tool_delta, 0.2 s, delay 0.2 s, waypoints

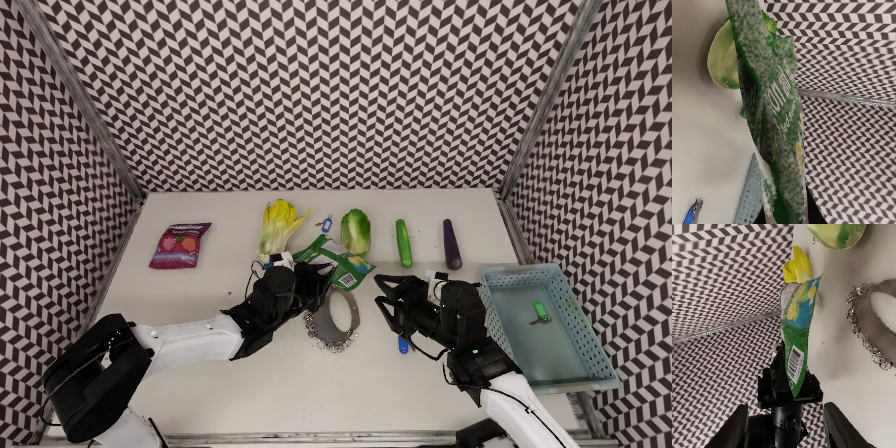R 82 670 380, -69 28 67, 7 94 -32, 51. L -15 712 458, 63 26 73, 11 -96 24, 11. Camera 883, -1 77 64, 100 1 0

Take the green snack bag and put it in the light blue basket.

R502500500500502499501 L495515499493497499495
